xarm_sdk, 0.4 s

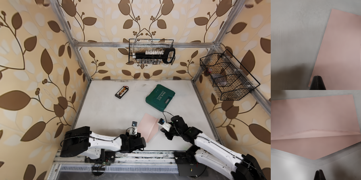R 167 -131 66, 32 54 -78, 85 -53 -3, 0. L 155 67 62, 72 -19 -67, -21 -98 5, 0. Camera -125 61 893, 63 1 -77, 1 -100 0
right.set_servo_cartesian([167.3, -131.2, 66.4, -178.0, -38.9, 56.6])
right.set_gripper_position(0)
left.set_servo_cartesian([155.4, 66.9, 62.1, 175.6, -47.6, -8.8])
left.set_gripper_position(0)

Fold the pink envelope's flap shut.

right.set_servo_cartesian([157.7, -130.0, 64.5, -180.0, -39.1, 60.4])
left.set_servo_cartesian([156.6, 59.6, 64.8, 181.2, -49.6, -15.5])
